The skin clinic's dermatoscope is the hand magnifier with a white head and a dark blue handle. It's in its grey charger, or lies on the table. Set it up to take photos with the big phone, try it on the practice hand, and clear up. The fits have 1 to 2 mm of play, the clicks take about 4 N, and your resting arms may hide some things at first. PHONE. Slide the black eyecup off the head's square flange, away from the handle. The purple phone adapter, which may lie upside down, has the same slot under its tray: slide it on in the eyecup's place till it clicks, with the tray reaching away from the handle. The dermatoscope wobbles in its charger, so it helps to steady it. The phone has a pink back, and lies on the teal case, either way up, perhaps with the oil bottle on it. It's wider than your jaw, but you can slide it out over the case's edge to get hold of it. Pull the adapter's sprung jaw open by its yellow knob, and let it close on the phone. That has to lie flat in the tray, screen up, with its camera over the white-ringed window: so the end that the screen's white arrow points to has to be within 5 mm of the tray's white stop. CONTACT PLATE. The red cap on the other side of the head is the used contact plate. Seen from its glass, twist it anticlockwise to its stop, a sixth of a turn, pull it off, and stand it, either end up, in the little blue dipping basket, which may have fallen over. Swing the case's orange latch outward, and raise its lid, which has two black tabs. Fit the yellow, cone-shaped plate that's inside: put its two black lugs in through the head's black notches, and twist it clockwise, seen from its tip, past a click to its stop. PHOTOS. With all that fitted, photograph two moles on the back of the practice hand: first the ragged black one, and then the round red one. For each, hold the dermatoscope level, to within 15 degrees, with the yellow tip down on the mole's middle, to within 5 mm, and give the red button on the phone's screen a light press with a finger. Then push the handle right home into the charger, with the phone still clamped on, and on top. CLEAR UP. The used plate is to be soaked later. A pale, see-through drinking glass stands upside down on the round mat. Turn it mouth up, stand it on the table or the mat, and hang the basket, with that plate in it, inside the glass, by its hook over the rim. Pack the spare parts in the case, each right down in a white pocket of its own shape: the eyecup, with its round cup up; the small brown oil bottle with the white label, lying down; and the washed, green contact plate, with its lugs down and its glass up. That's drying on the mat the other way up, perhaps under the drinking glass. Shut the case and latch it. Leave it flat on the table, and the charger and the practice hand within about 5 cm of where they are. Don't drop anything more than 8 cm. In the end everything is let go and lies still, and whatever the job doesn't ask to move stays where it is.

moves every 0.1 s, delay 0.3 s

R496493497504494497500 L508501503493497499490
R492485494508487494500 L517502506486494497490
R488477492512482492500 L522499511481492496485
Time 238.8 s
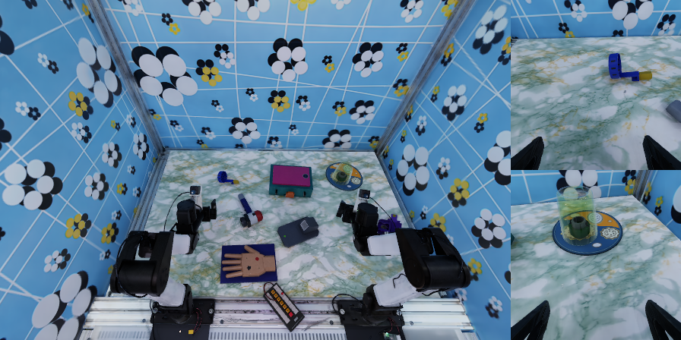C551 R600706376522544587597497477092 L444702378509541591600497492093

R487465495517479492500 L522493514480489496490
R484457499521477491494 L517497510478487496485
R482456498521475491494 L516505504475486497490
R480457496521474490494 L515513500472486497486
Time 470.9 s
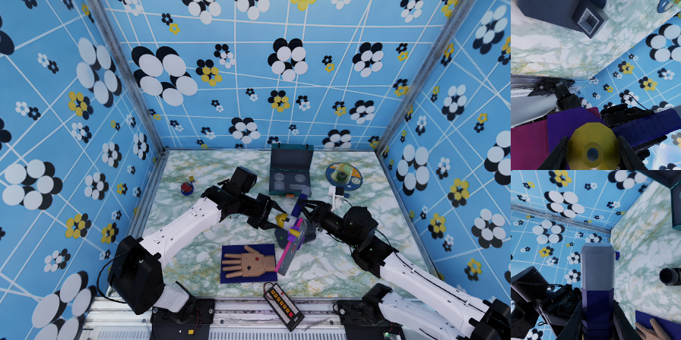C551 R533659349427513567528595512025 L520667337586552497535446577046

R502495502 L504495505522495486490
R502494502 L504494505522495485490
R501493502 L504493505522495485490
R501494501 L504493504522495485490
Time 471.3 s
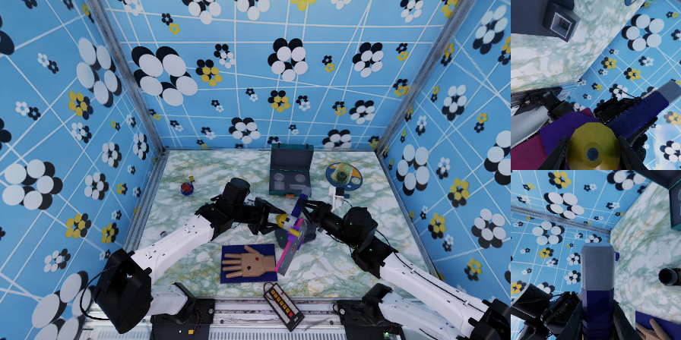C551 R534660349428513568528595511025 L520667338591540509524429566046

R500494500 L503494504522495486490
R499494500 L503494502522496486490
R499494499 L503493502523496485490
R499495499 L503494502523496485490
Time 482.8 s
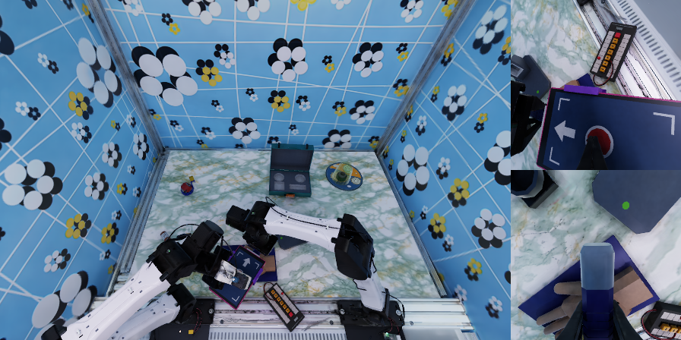C551 R504704330506599508582500443025 L486684301563577498461530413000

R500504499
R500503499
R500503499
R500503499
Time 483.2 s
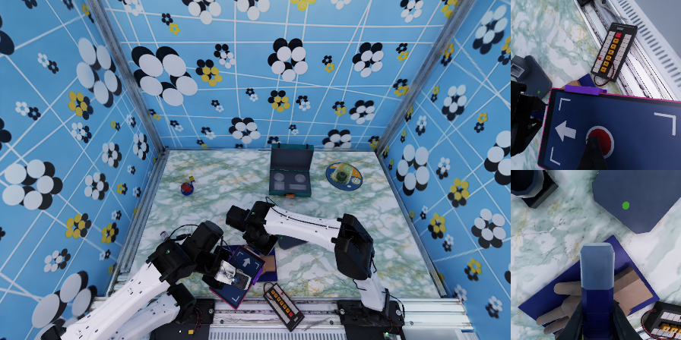C551 R504704330506599508582500443025 L486684301564577498461531413000

R500503499
R500503499
R500503499 L501502500
R500503499 L501506500
R500503499 L501505500
R500503499 L501506501
R500503499 L501505501
R500503499 L501505501
R500503499 L501502501
R500503499
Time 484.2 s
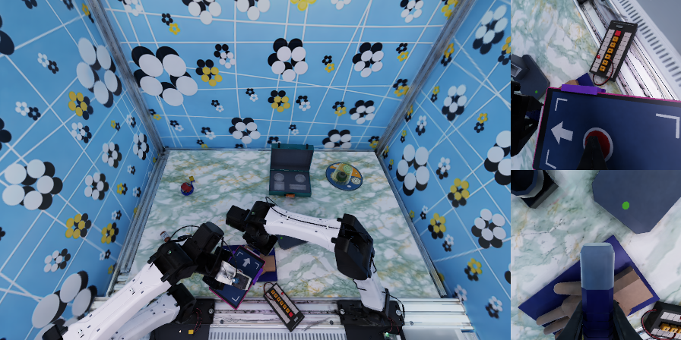C551 R504704330506599508582500443025 L487686301563577498461530413000

R500503499
R500503499
R500503499
R500503499
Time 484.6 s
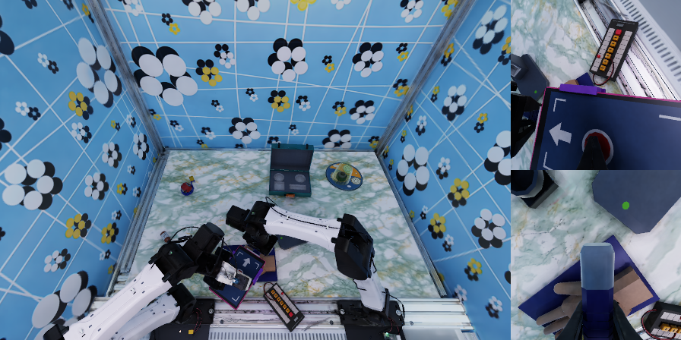C551 R504704330506599508582500443025 L487687301564577498461531413000

R500503499
R500503499
R500503499
R500503499
R500503499
R500503499
R500503499
R500503499
R500503499
R500503499 L500501500
R500503499 L500502500
R500503499 L500502500
R500503499 L500502499
R500503499
R500503499
R500503499
R500503499
R500503499
R500503499
R500503499
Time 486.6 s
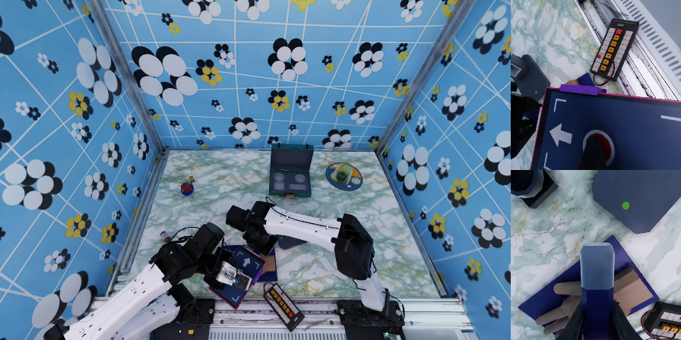C551 R504704330506599508582500443025 L487687301564577499461531414000

R500503499
R500503499
R500503499
R500503499
R500503499
R500503499
R500503499 L499490499
R500503499 L499479499
R500492499 L499467499
R500481499 L500457501
R500481499 L501465501
R501482499 L500479500
R508483507 L505490506
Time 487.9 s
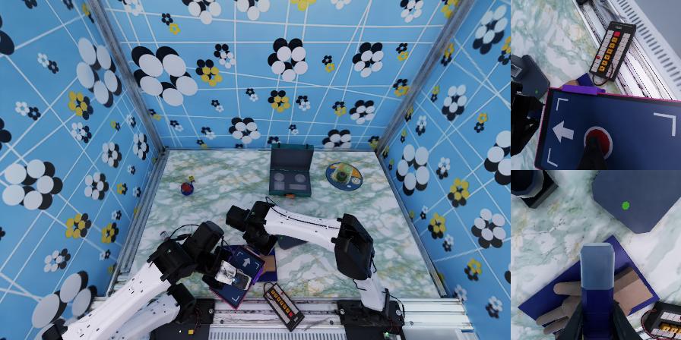C551 R503704330506599508582499443025 L486683301563578498460530413000

R513484513 L511491512
R516485517 L515490517
R515485515 L514486516504500496500
R517484517 L515483516506500494500
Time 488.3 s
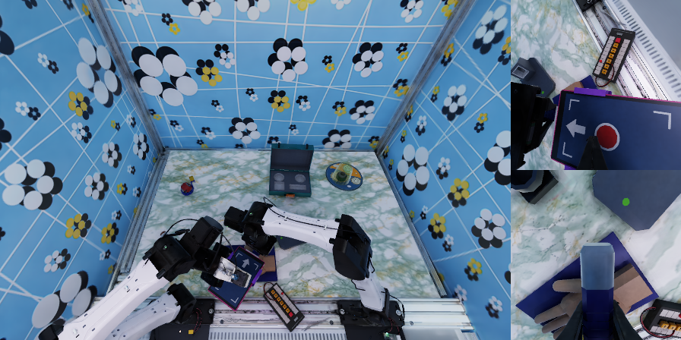C551 R503704329507599508582498443025 L486680301562578497460528413000

R519483518504500500490 L515481516506500494500
R521483520504500499490 L515482516506500494500
R522483521505501498490 L515482517505500494500
R521483521505501498490 L515483516505500495500
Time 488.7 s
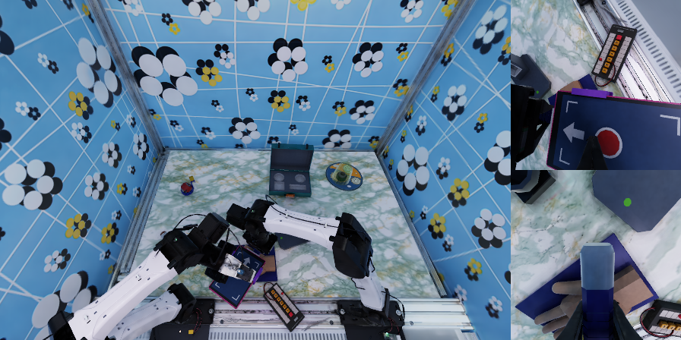C551 R503705329506600504582498443025 L488681303560580494459524412000

R521483521505501498490 L515482516505500494500
R521483521506501498490 L515481515506500494500
R520483520506501498490 L512482513506500494500
R518482518506501498490 L510482510506500494500
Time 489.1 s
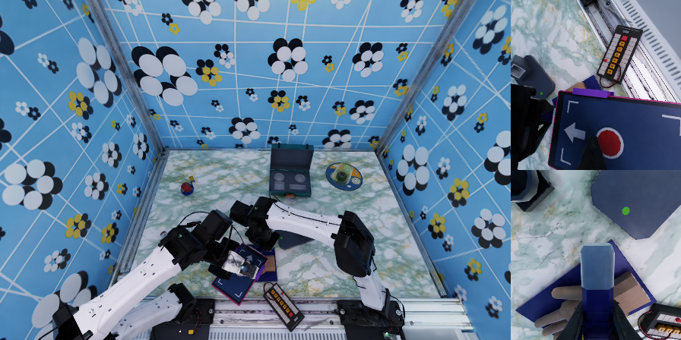C551 R505705331505600503582498444025 L490681305560580494459524412000

R516482517506501498490 L509482510505500495500
R516482516506501498490 L508482509505500495500
R515482516506501498490 L508482509505500495500
R515482515507501498490 L507485507504500495500
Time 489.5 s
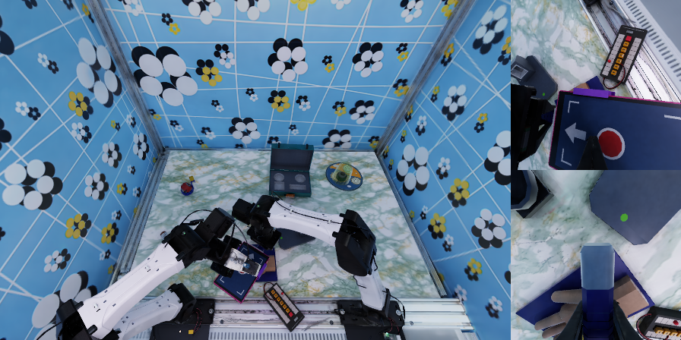C551 R506705332505600502583498444025 L492682307560580494459525412000

R514483513506501498490 L504492504502500497500
R509485507504500499490 L502497501
R501488500 L501498500
R496492496499499503490 L501498500
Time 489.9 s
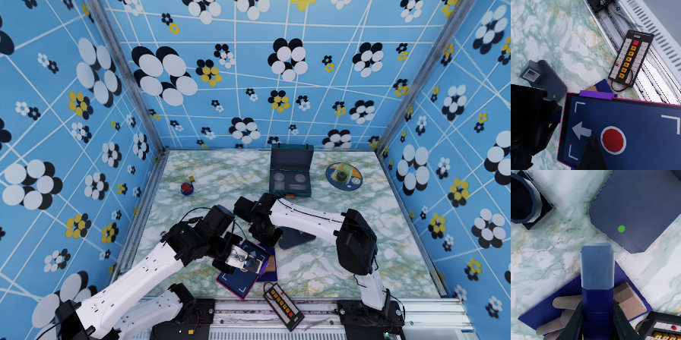C551 R509704336507600506582498443025 L493678309563578497460529413000

R494495496499500503490
R493497497499500503490
R493498497499500503490
R494498498499500503490
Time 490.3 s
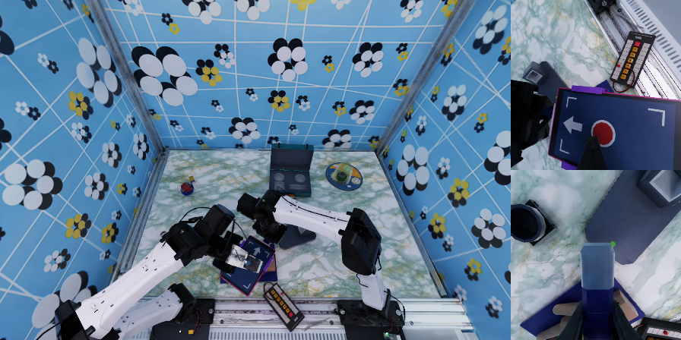C551 R512701338510599509582497443025 L494677309563577498460530413000

R494498498
R495499499
R496499499
R498500499
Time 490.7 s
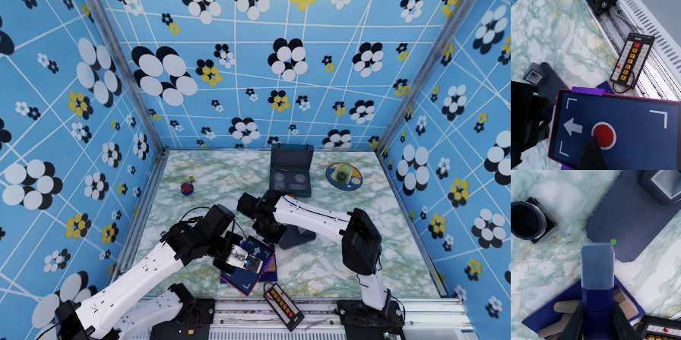C551 R512701337508599508582498443025 L494677309564577497460530413000

hold
hold
hold
hold
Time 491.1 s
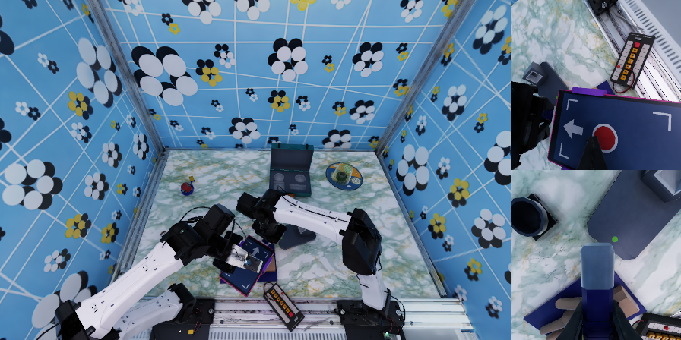C551 R511701337507599508582498443025 L494677309564577497460530413000

R499504501 L499505500
R499507502 L499509500
R500508502 L499511500
R501510501 L499515498
R503513500 L498517497
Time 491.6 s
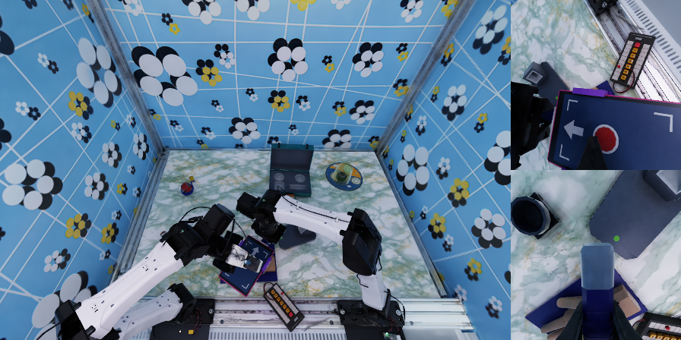C551 R510700337506599508582500443025 L494677309564577498461530413000

R504513499 L498515497
R504513499 L498514497
R503513500 L498514497
R503512500 L498514497
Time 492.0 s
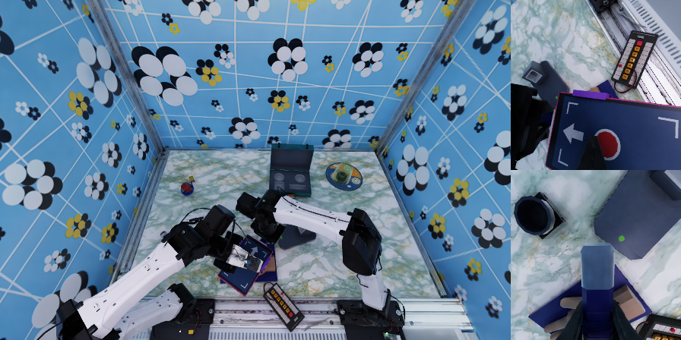C551 R510701338505599509582501443025 L494679310564577498461530413000

R504512499 L498511497
R504510499498500497490 L498508497
R504510499498500497490 L497508497
R504509499498500497490 L497508496
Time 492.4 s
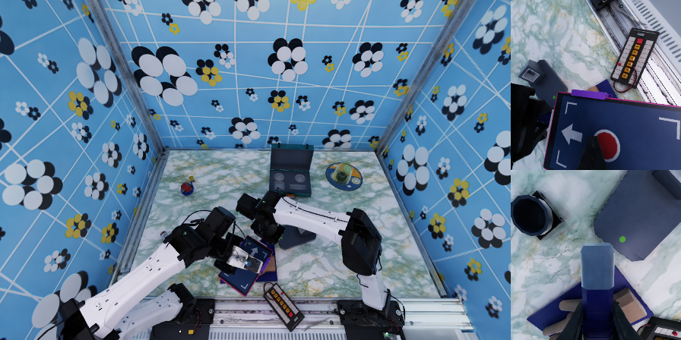C551 R509702338505599509582502443025 L494681310564577498461530413000

R504509499498500497490 L497508496
R504509499498500497490 L497507497
R504509499498500497490 L499504498
R504509499498500497490
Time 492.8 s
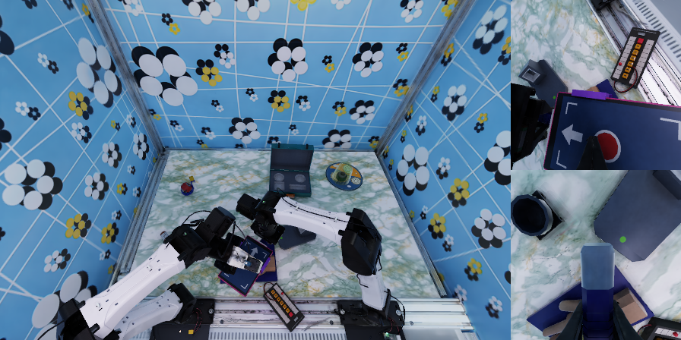C551 R509703338505599509582502443025 L494682310564577498461530413000

R504508499
R504507499
R503505500
R503503500
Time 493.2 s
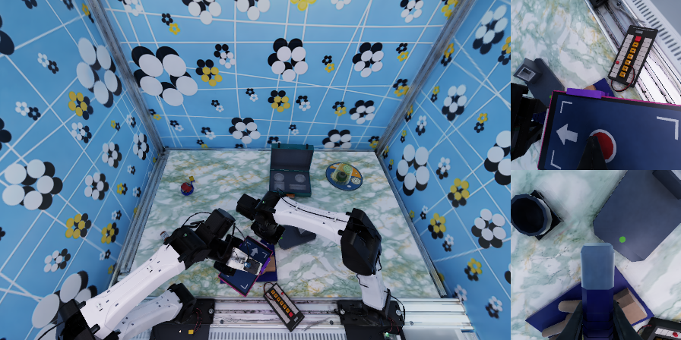C551 R510703338505599509582501443025 L494683309564577497461530413000

R502503500
R502503499
R502503499
R502503499
R502503499
R502502499
R502502499
R502503499
R502503499
R502498499 L500495500
R502493500 L500490500
R504493499 L500490499
R506493498 L501489498
R505493498 L501490499
R505493498 L501491499
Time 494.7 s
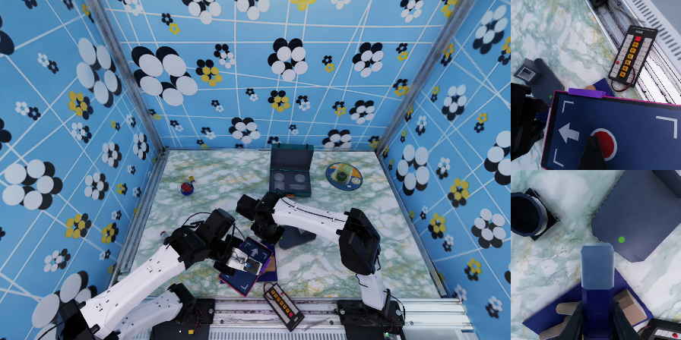C551 R510704337506600508582500443025 L494683309564577497461530413000

R505495497 L500494500
R505497497 L500497500
R505498497 L500498500
R505500498 L500501500
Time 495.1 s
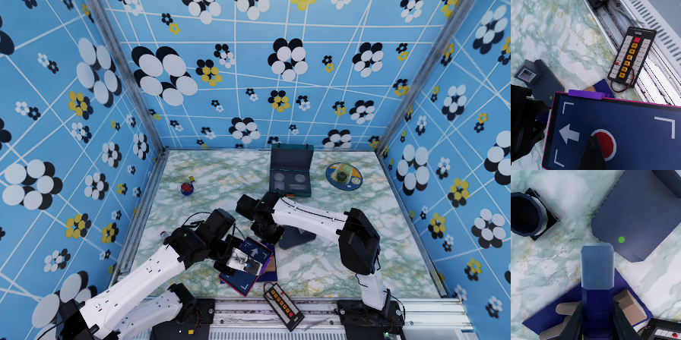C551 R510704337506600508582500443025 L494683309564577497460530413000

R506502498 L500504500
R505502498 L500505500
R505502498 L500504501
R505501499
R505501499
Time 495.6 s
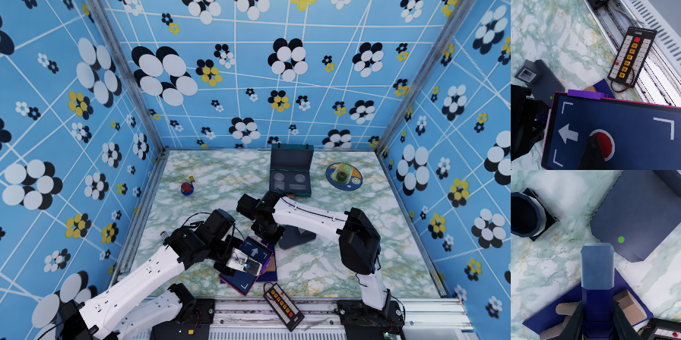C551 R510704337505600507582500442025 L494683308564577497460530413000

R505501499
R505501499
R505502498
R505501498
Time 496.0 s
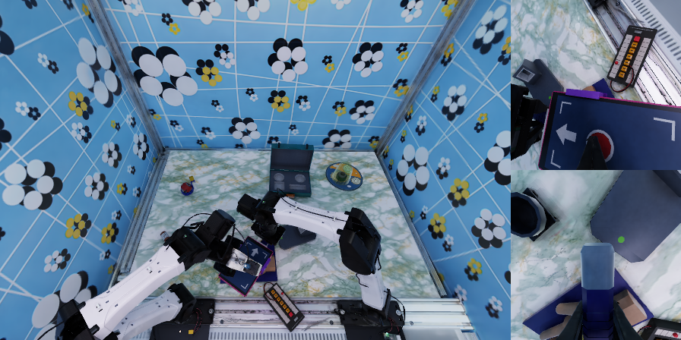C551 R510704337505600507582500442025 L494683309564577497460530413000

R505501498
R505501499
R505501498
R505501498
R505501499
R505501499
R505497498 L500495500
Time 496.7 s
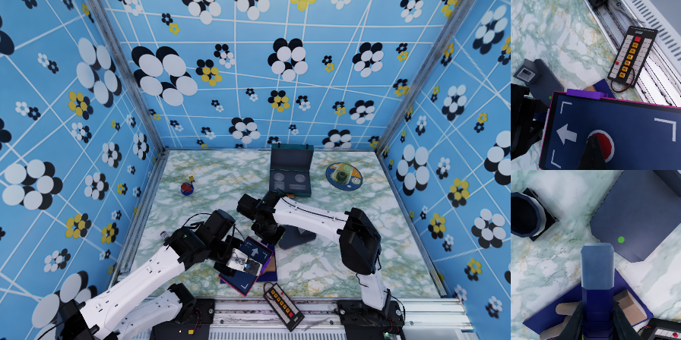C551 R510704337505600507582500442025 L494683309564577497461530413000

R505492498 L500490500
R507492498 L500488500
R509492497 L500486501
R509492497 L500488501
R508492497 L499492500
R509494497 L499496500
R509497497 L499499500
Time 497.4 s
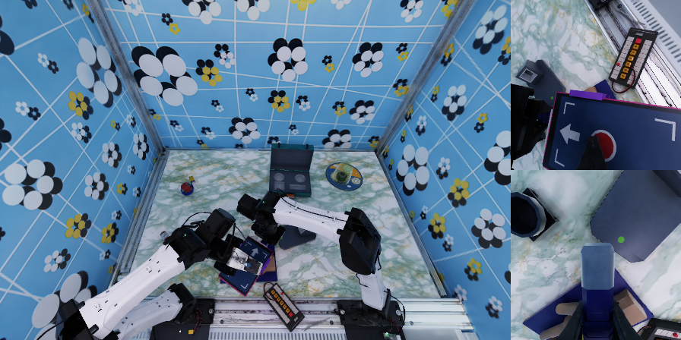C551 R510704337505600507582500442025 L494682309564577498461530413000

R508497497 L499500500
R507499497 L499503500
R507501497 L499506500
R507502497 L499506500
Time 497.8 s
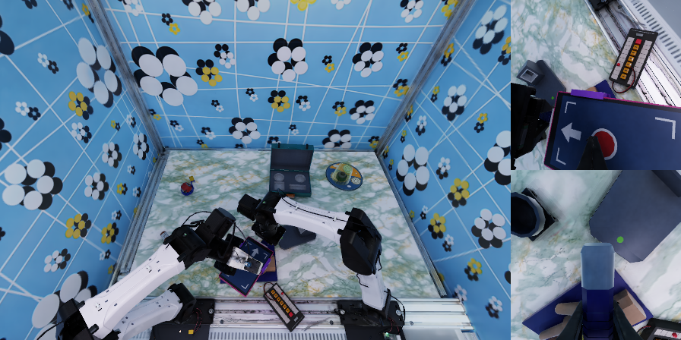C551 R510704337505600507582500442025 L494682309564577498461530413000

R507502497 L499504500
R507502497
R507501498
R507501498
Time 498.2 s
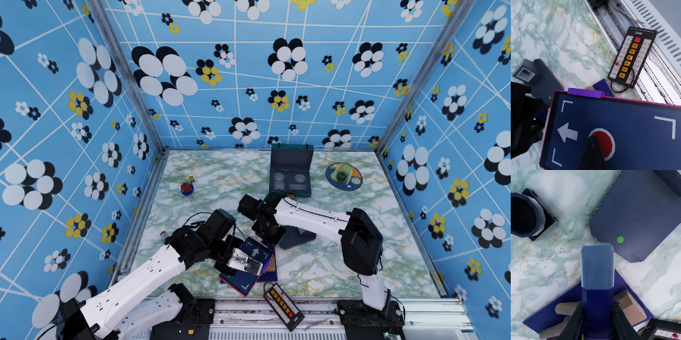C551 R510704337504600508582501442025 L494683309564577497461529413000

R507502497
R507501498
R507501498
R507501498500499497490
R507501498500499497490
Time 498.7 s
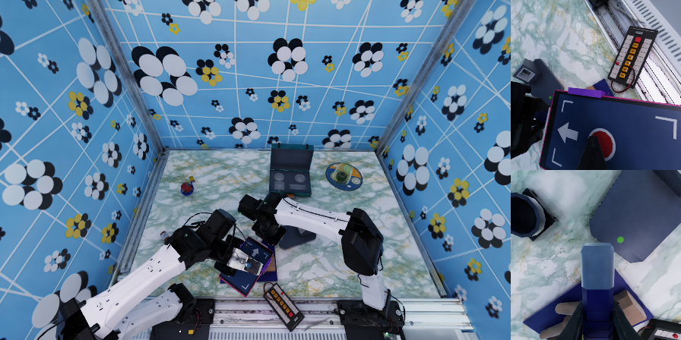C551 R510704337504600508582501442025 L494683309564577497461529413000

R507501498
R507501498500499497490
R507502498500499497490
R507501498500499497490
R506501498500499497490
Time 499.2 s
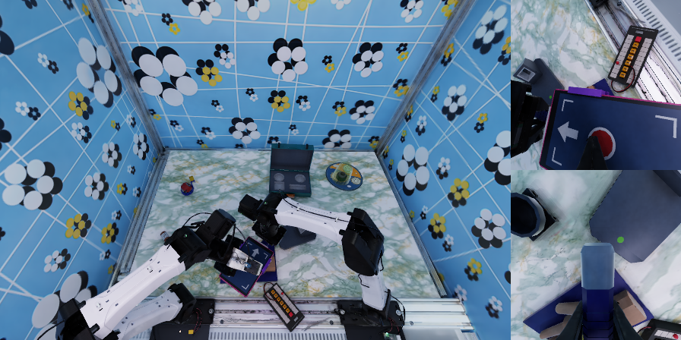C551 R510704337503600508582502442025 L494683309564577498461530413000

R506501498500499496490
R506501498500499496490
R506501498500500497490 L500503500
R506501498500500497490 L500506500
R506501498500499497490 L500506500
R506501498500500497490 L500506501
R506501498500500497490 L501506502
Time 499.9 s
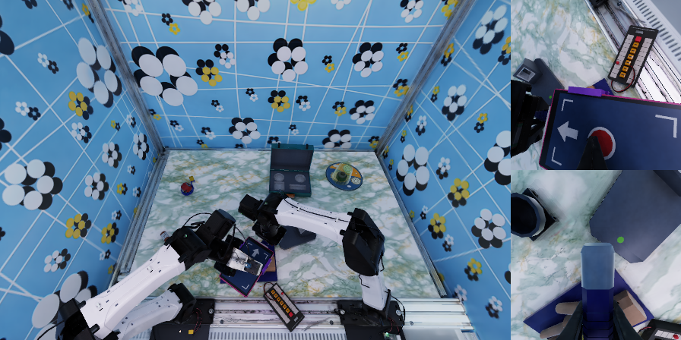C551 R510704337503600508582502442025 L494684309564577498461530413000

R506501498500499497490 L501505502
R506501498500500497490 L501502501
R505501498500500497490
R505501499500500497490
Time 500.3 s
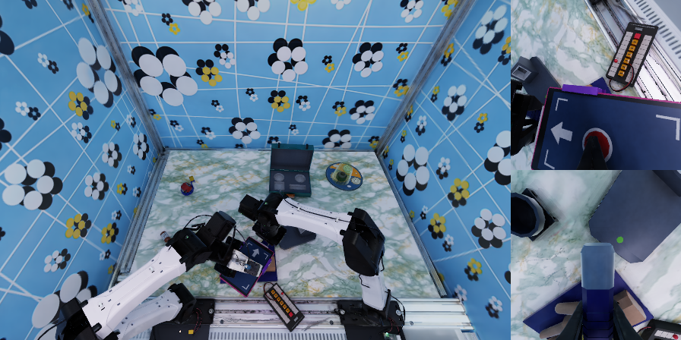C551 R511704337503600508582502442025 L494686308563577497461529413000

R505501499500500497490
R505501499500500497490
R505501499500500497490
R505501499500500497490
R505501499
R505501499
R505501499
R504501499
R504501499
R504501499
R504501499
R504501499
R504501499
R504501499
R504501499 L500501500
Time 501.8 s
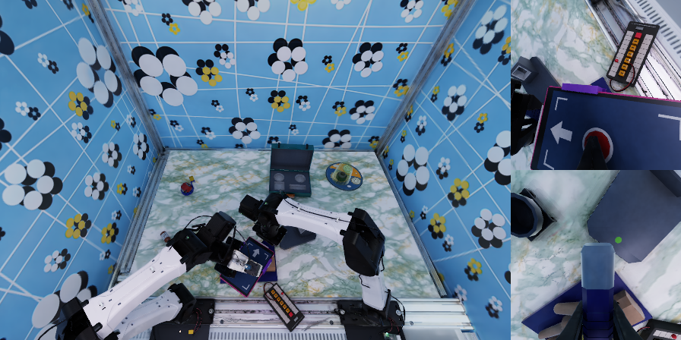C551 R511704337504600508582501442025 L494687309564577498461530413000

R504501499 L500502500
R504501499 L500502500
R504501499 L500502500
R504501499
R504501499
R504501499 L500502499
R504501499
R504501499
R504501499
R504501499
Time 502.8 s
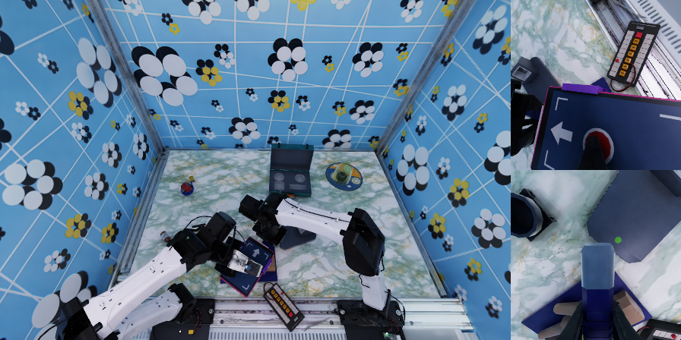C551 R511704337504600508582501442025 L494687309564577498461530413000

R504501499
R504501499
R504501499
R504501499
R504501499
R504501499
R504501499 L499501500
R504501499 L500502500
R504501499 L500502499
R504501499 L500502499
R504501499 L499502499
R504501499 L499502500
R504501499 L499502499
R504501499 L499502499
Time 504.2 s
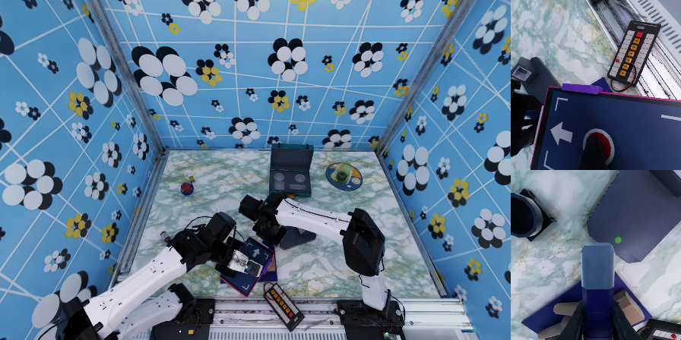C551 R511704337504600508582501442025 L494687309564577498461530413000

R504501499 L499502499
R504501499 L499502499
R504501499 L499502498
R504501499 L499502499
R504501499 L499502499
R504501499 L498502499
R504501499 L499502499
R504501499 L499502499
R504501499 L499501499
R504501499 L499490499
R504501499 L498479499
R504490499 L498460499
R504478499 L500441501
R515472493498500499490 L502448502503500498500
R516467490498501506490 L501467501
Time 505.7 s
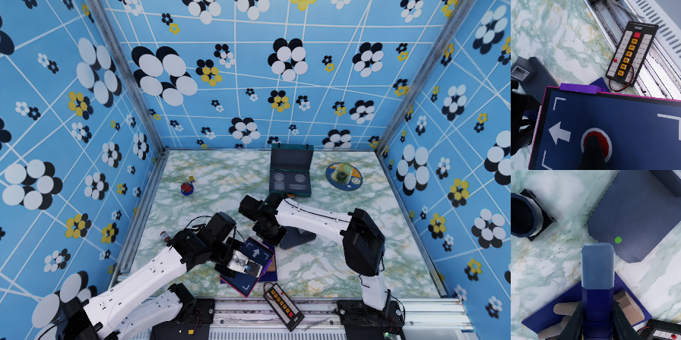C551 R511704337504600508582501442025 L494686308563578496460528413000

R512468490499502510490 L498488498
R515472493499503515490 L496492506500494501514
R512477500500504519490 L495493514501489500507
R513484504500505522490 L494494519501485500500
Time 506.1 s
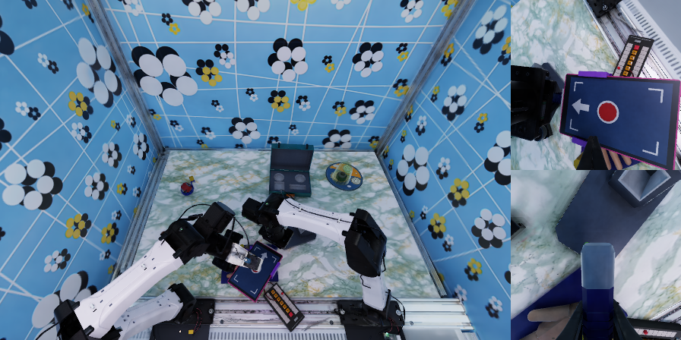C551 R521703332517598503582487444025 L494675308563578497460528413000

R509489509500506524490 L492495522501482501500
R504494513501505526490 L491496523501480501500
R501497516501504527490 L491497523501480501500
R502495519500505528490 L490497524501479500508
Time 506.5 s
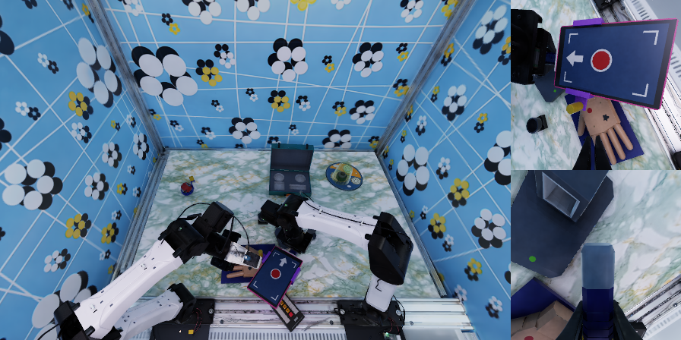C551 R535701327521598497580481443025 L492676310561579498464525410005

R502492521499505529490 L490497526502478499508
R498489522500505529490 L491495525503479499505
R486472516500504528490 L491495525503479499500
R474456510500504528490 L491494526504478498500
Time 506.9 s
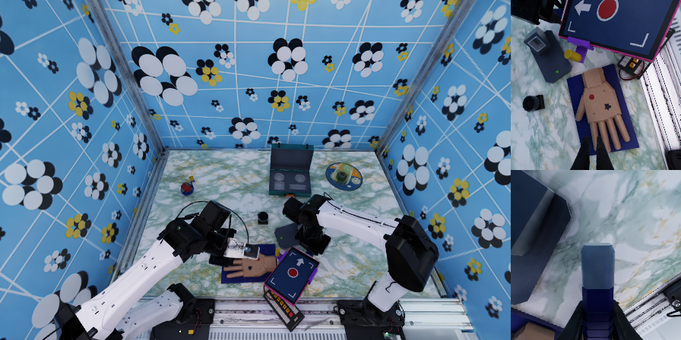C551 R551705326514598487577480439025 L488678314556582506482520404009

R468449506500504527490 L491494526504479498500
R469455508502504524490 L488495527504477498508
R473467509503504520490 L486495530504474498508
R475476511504503518490 L482497531504472498509
